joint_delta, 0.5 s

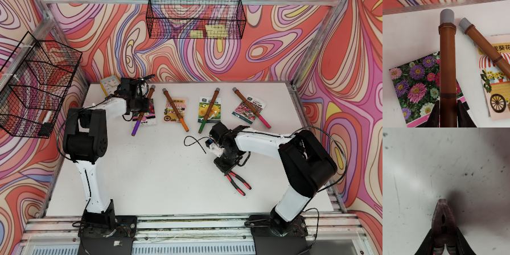R joints 37 99 55 -46 -2 -5, 222 -132 22, -1 4 -100, 65 -76 -3, 25. L joints -7 118 81 -13 7 2, 525 226 72, 62 -19 -76, -21 -97 8, 19. Camera -144 14 854, 57 -1 -82, -1 -100 1

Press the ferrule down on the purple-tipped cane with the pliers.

R491506499499521499475 L502545497557418483481
